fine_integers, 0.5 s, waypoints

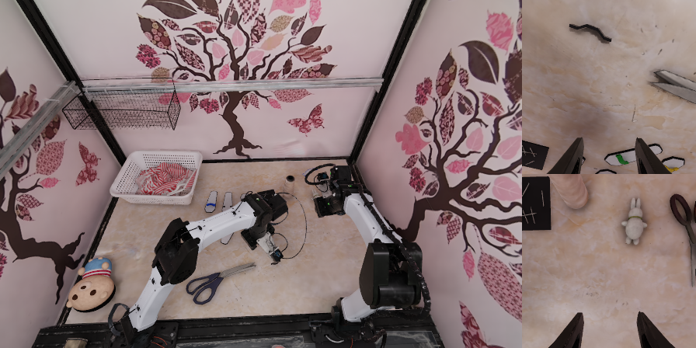R 356 -299 138, 41 8 -91, 19 -98 0, 52. L 272 -50 69, 9 3 -100, -59 81 -3, 51. Camera -128 -49 894, 66 -3 -75, -4 -100 0
35611,-29912,13826,-30138,-2874,-6577,5174,27151,-5007,6933,-9460,28962,-26,5122

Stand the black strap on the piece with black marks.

35596,-29904,13833,-30140,-2863,-6578,5190,20826,-11583,5933,-4486,28548,649,5219
